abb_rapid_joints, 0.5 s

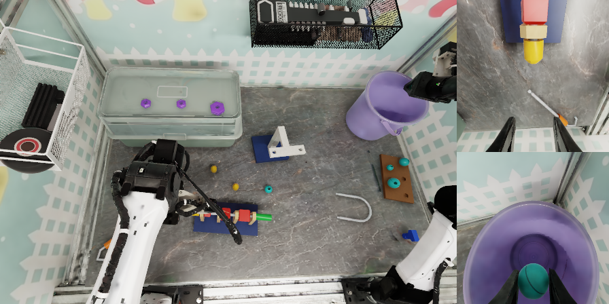R joints -14 132 143 -62 -1 2, 563 -445 234, 62 -15 -77, -26 -97 -2, 30. L joints -8 83 70 -78 -5 89, 235 290 138, 0 8 -100, -100 9 1, 36. Camera 127 179 750, 40 -8 -91, -4 -100 7
T_ROB_R: MoveAbsJ [-14.3,132.2,143.4,-62.1,-1.1,1.9], vmax, fine, tool0;
T_ROB_R: g_MoveTo 30.0;
T_ROB_L: MoveAbsJ [-7.7,82.6,70.1,-78.3,-4.6,88.9], vmax, fine, tool0;
T_ROB_L: g_MoveTo 36.1;

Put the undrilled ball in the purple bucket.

T_ROB_R: MoveAbsJ [-13.6,133.3,144.4,-62.4,-1.6,1.9], vmax, fine, tool0;
T_ROB_R: g_MoveTo 0.0;
T_ROB_L: g_MoveTo 36.3;
